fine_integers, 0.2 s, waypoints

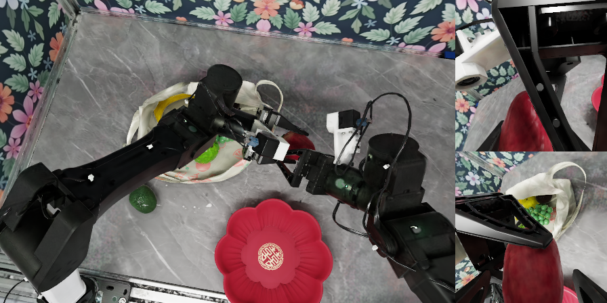R 329 -95 195, 43 70 -57, 20 -69 -70, 92. L 353 -94 201, -14 -97 -19, -85 21 -49, 54. Camera 166 1 732, 28 6 -96, 16 -99 -1
32867,-9485,19494,-22497,-79,-6186,9232,35291,-9358,20121,8764,-17820,13622,5354

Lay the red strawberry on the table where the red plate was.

34513,-9117,20639,-22345,214,-7230,5290,34452,-9671,20653,8390,-17796,13499,1328
